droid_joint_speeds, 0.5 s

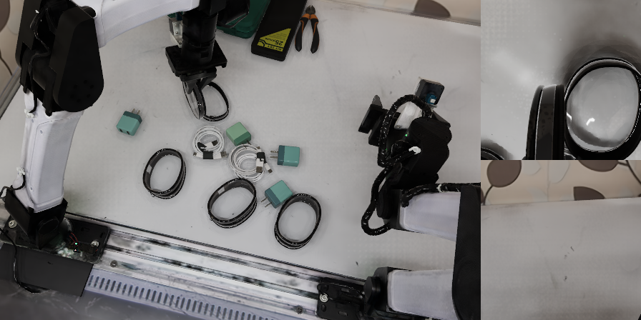R joints 3 84 14 54 7 3, 362 -296 107, 96 -5 -26, -6 -100 -3, 93. L joints -31 129 113 -86 -3 -68, 342 117 81, -13 16 -98, 59 -78 -20, 16. Camera -85 -81 698, 42 10 -90, 22 -98 0

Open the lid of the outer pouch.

[0.00, 0.00, 0.00, 0.00, 0.00, 0.00, 0.00, 0.14, -0.54, -0.76, 0.68, 0.19, 0.16, 0.99]
